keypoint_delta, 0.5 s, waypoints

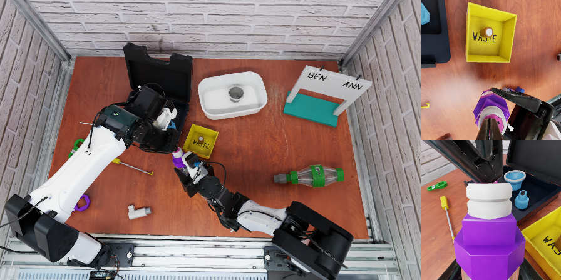R -79 807 204, -66 35 66, 74 14 66, 46. L -105 734 242, 40 92 4, 90 -38 -19, 0. Camera 911, 1 94 34, 100 -1 0

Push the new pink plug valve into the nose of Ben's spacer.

R502504498534511530468498470 L497490510501500494502500494
